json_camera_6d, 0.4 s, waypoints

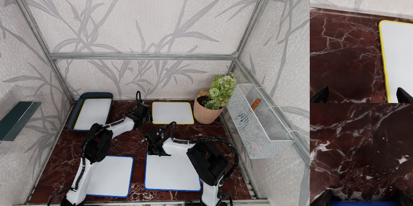R 26 285 934, -1 33 95, 100 4 -1, 83. L -75 86 1059, 10 -9 99, 99 -10 -11, 84. Camera 888, 2 -69 -73
{"right": {"position": [0.026, 0.285, 0.934], "rotation": [0.039, -0.944, 0.327, 0.999, 0.039, -0.007], "gripper": 0.083}, "left": {"position": [-0.075, 0.086, 1.059], "rotation": [-0.107, -0.991, -0.077, 0.989, -0.098, -0.112], "gripper": 0.084}}

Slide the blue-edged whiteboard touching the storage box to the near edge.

{"right": {"position": [0.027, 0.286, 0.916], "rotation": [0.010, -0.925, 0.381, 1.000, 0.016, 0.011], "gripper": 0.084}, "left": {"position": [-0.075, 0.086, 1.059], "rotation": [-0.111, -0.990, -0.083, 0.988, -0.101, -0.119], "gripper": 0.085}}
